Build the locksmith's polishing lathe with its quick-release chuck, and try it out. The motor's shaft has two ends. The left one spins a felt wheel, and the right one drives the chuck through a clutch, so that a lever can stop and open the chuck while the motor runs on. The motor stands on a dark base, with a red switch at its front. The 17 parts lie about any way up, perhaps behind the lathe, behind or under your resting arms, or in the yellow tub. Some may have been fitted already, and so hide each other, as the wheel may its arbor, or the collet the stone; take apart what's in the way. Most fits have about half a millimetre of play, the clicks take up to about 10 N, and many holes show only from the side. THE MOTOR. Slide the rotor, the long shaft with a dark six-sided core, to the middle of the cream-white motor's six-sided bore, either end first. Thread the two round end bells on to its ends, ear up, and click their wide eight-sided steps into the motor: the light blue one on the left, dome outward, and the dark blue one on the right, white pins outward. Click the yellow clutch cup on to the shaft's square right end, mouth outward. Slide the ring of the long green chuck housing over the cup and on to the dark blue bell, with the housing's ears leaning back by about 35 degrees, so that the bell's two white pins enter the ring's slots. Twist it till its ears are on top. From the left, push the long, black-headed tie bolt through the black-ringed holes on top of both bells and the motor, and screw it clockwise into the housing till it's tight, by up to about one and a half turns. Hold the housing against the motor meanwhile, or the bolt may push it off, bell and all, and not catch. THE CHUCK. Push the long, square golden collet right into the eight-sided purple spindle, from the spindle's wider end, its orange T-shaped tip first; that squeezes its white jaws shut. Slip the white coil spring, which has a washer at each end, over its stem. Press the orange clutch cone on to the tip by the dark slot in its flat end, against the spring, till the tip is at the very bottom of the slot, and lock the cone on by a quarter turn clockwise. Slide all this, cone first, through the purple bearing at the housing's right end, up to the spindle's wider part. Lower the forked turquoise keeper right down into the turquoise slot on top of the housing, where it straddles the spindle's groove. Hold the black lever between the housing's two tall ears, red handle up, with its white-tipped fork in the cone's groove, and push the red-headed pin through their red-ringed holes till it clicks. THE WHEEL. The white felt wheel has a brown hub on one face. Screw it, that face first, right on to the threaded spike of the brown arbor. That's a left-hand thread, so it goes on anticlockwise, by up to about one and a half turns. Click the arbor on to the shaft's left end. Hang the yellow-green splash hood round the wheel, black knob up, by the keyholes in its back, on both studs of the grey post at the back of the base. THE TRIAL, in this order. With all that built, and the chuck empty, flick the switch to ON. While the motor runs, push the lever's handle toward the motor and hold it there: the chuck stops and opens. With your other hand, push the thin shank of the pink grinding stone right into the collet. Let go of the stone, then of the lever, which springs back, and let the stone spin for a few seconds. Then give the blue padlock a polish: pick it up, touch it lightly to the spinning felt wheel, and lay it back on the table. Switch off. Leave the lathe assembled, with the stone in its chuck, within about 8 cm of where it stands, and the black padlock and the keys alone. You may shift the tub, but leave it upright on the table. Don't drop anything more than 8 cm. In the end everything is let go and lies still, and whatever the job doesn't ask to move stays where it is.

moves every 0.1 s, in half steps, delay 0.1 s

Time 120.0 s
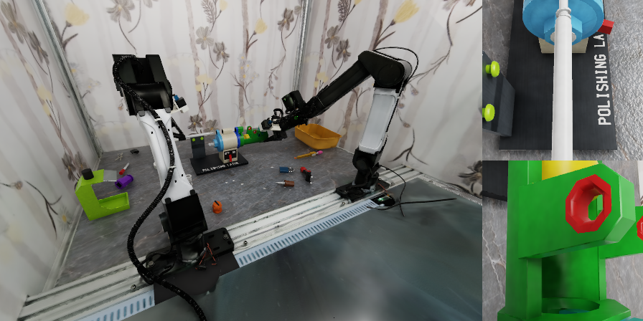C529 R525584459426558533473429565056 L447574424565570529540501408020

R469478466506480510490 L501500502500498500490
R469478466505480512490 L503500500498496501490
R471478465503480510490 L505500503
R471478465503480510490 L507496505
R471478465503480510490 L511490507
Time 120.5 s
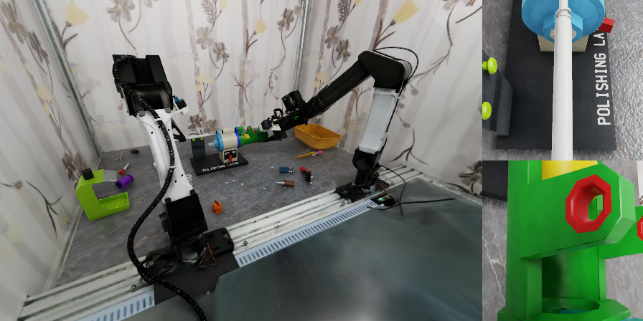C529 R525584459426558533473428564056 L447575424565570529540500409020

R471478465503480510490 L515490508
R471478465503480510490 L514488507
R471478465503482510490 L515486508
R471478465503482510490 L516484507
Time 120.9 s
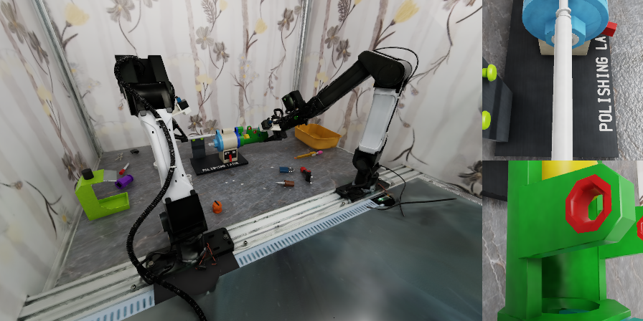C529 R525584459426558533473428564056 L449576425565570528541499409020

R471478465503482510490 L515484506
R471478465503480510490 L515480506505498503490
R471478465503480510490 L518480509505500503490
R471478465503482510490 L519480510505500503490
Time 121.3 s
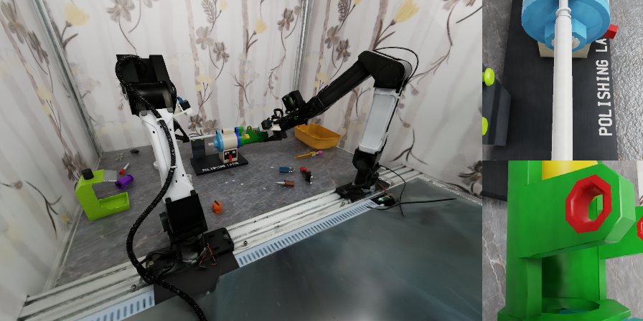C529 R525584459426558534473428564056 L450576425565571528541498409020

R471480465503480510490 L523480512505500503490
R471478465503482510490 L530480514
R471480465503482510490 L500500500500500500490
R471480465503480510490 L500500500
